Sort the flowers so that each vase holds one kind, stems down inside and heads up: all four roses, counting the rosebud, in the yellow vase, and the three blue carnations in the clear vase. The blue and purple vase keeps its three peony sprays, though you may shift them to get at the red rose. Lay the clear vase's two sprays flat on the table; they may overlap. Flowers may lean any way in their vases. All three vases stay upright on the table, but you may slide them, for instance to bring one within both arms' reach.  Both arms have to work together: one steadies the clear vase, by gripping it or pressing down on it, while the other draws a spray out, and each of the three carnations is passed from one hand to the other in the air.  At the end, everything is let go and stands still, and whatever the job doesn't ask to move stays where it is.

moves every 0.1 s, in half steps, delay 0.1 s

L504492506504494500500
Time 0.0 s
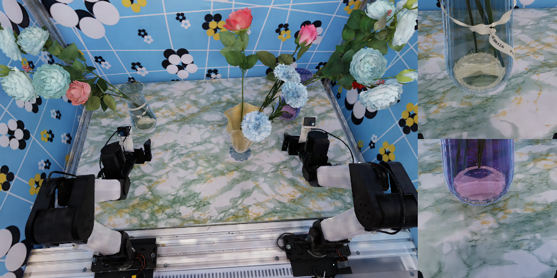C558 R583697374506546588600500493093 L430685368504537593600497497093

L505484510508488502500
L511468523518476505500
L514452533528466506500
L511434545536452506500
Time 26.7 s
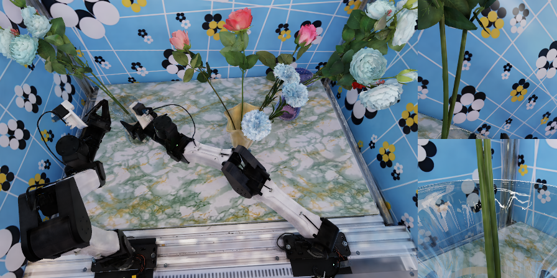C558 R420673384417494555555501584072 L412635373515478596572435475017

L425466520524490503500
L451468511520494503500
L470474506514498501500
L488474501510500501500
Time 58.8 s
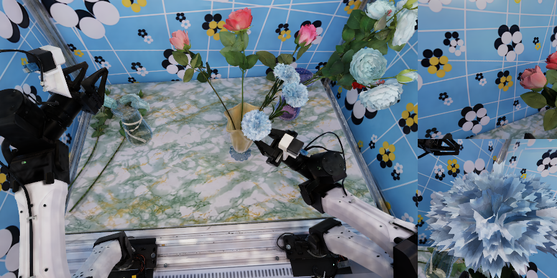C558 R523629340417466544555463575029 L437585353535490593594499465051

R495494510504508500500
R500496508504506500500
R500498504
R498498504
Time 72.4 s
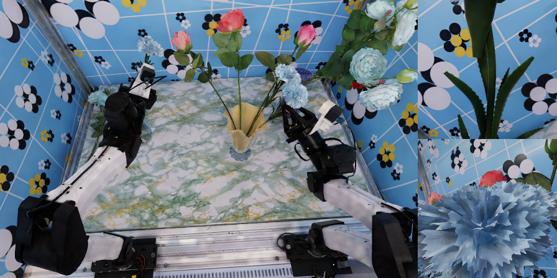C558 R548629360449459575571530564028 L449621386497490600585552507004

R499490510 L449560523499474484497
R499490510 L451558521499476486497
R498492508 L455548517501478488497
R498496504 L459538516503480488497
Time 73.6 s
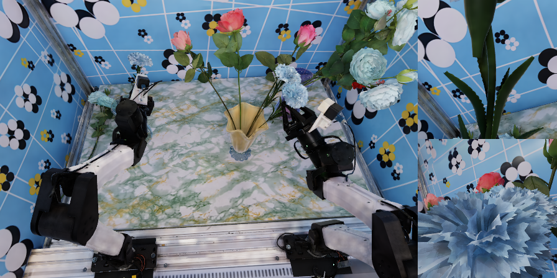C558 R548628362450458576572529563028 L438639392479497598587545520004

L492500502
L496500500
hold
hold
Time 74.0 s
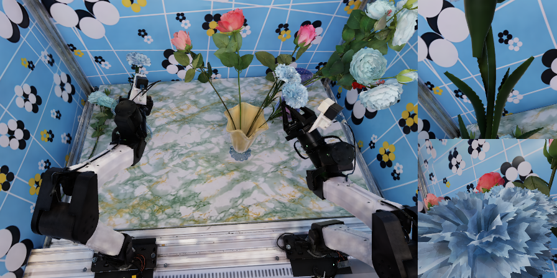C558 R548628362450458576572529563028 L437639392478496597587544522004

hold
hold
R500500500500500500472 L500500500500500500540
R500500500500500500472 L500500500500500500540
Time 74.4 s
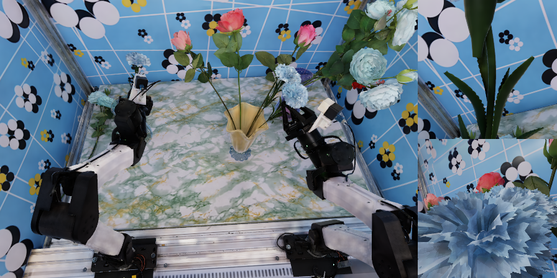C558 R548628362450458576572528563019 L437639392477496597587544522010

R500500500500500500490 L500500500500500500536
L500500500500500500510
L500500500500500500505
hold
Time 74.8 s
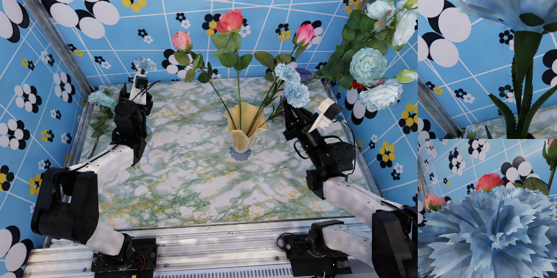C558 R548627362450458576572528563004 L437638392477496597587544522051

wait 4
R496486498
R492470496502500496497
R486452491504500494497 L505502480
R485440487506500492497 L508502458
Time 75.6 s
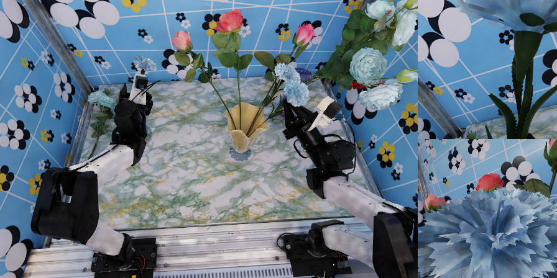C558 R547625362450459576572528563004 L437639392477496597587544522051

R481430485505500490497 L516498425
R481428487503502486497 L526476399
R473402478505502480497 L533446380510510499500
R468384472507502474497 L529434371510516501500
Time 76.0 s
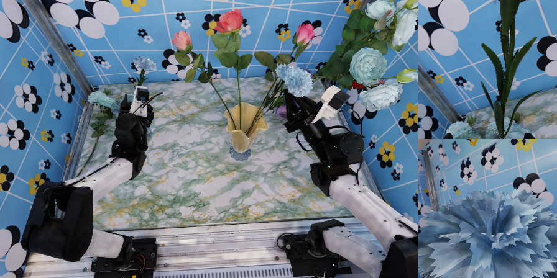C558 R544611359447456572572521566004 L439641380478498597587545521051

R462374464510500471497 L521418377508528504500
R460376460512498467497 L524408387503538510500
R456388457512498465497 L529408408499550516500
R448394455512494463497 L534416424495558522500
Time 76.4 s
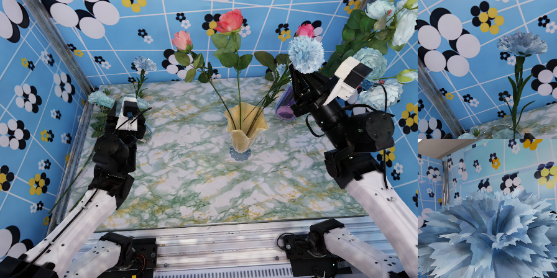C558 R539584351441452565572504569004 L440624359488486598590541516051

R440396455516492465497 L539418442491562522500
R434400460518490467497 L549416449493566522500
R422406468521486475497 L555418451493568520500
R411406473525482481497 L557418449495570520500
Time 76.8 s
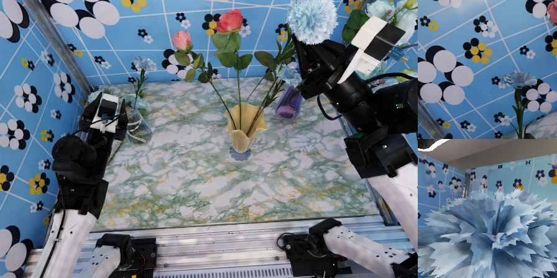C558 R530559341432451554568485572004 L440607350511483598588548499051

R391414488530476494497 L561412449497572518500
R376420501536472506497 L563402446499574518500
R361448520535470514497 L569394452499578518500
R356464532535468522497 L571388452497580516500
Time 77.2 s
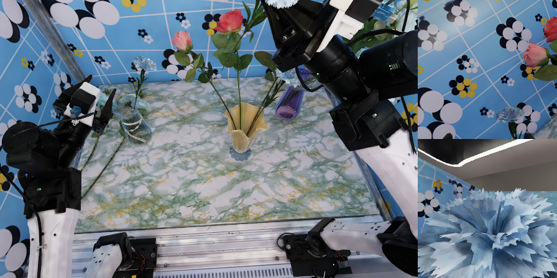C558 R511543340424444534556472578004 L443588343538481591580556479051

R372490537529472522497 L585384457499580514500
R390502536525476519497 L592386461499578514500
R425510524517480515497 L607402482497568512500
R447510511511482513497 L618420501495556510500
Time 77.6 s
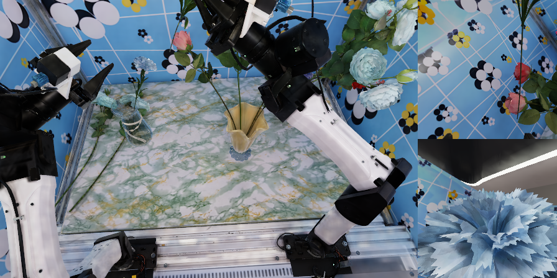C558 R486545350424437518547467581004 L452568341568482572563564456051

R470506498506486508497 L619456523492536506500
R482502493504488506497 L610478534492518504500
R492498492502490504497 L584496543492502502500
R496500496500492504497 L563502548492494502500
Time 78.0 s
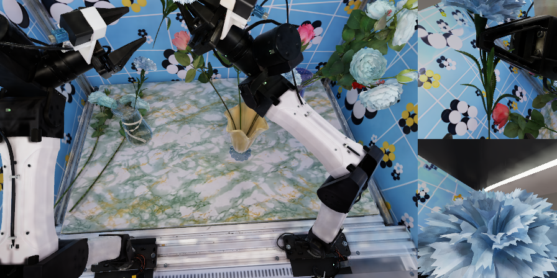C558 R480546352426434512544465583004 L471558345583484553549565442051

R494502500498494502497 L548502543494490502500
R492506502 L542496534496490502500
R490508503 L535492522498492502500
R490510503 L525492513500494502500
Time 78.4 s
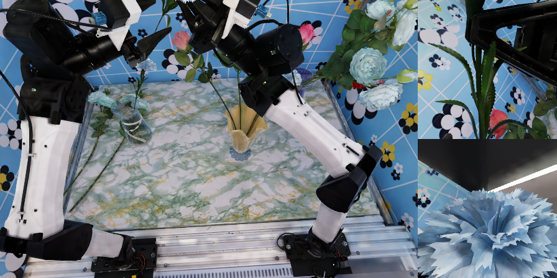C558 R480545351427433511544465583004 L480559353583486554550563441051

R490510503 L512496507
R494508504 L506498498
R496504502 L502496494
L503496490
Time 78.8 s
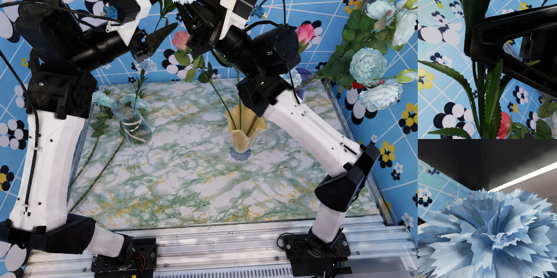C558 R479546351426433511543466584004 L482558355581486556551563442051

L505496490
L505496490
L505496490
L502498494
